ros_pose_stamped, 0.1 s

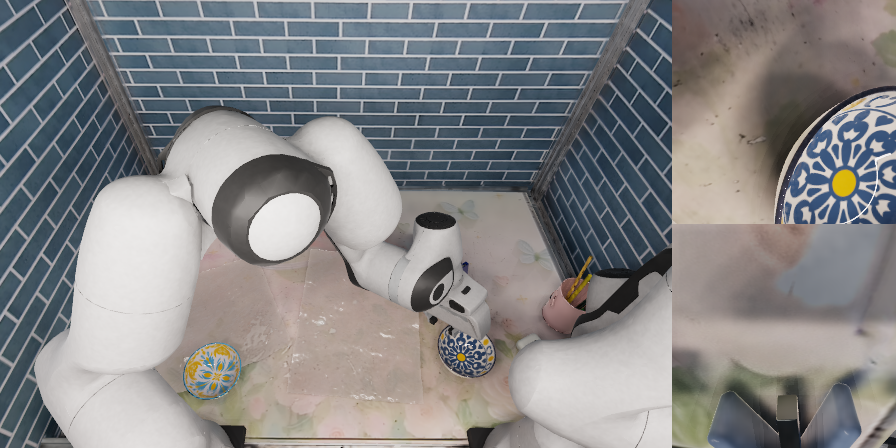R 101 -495 43, -55 -12 -83, 28 -96 -4, 72. L 253 -190 77, -23 -20 -95, -67 -68 31, 39. Camera -142 41 863, 65 0 -76, 1 -100 0
right_pose: {position: {x: 0.1006, y: -0.4950, z: 0.0428}, orientation: {x: 0.945, y: 0.139, z: -0.294, w: 0.020}}
right_gripper: {position: 0.0717}
left_pose: {position: {x: 0.2530, y: -0.1898, z: 0.0772}, orientation: {x: 0.913, y: -0.377, z: -0.068, w: 0.139}}
left_gripper: {position: 0.0386}

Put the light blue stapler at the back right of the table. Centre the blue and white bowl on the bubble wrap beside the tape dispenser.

right_pose: {position: {x: 0.0897, y: -0.4989, z: 0.0231}, orientation: {x: 0.946, y: 0.139, z: -0.294, w: 0.021}}
right_gripper: {position: 0.0718}
left_pose: {position: {x: 0.2506, y: -0.1940, z: 0.0566}, orientation: {x: 0.913, y: -0.378, z: -0.066, w: 0.137}}
left_gripper: {position: 0.0395}
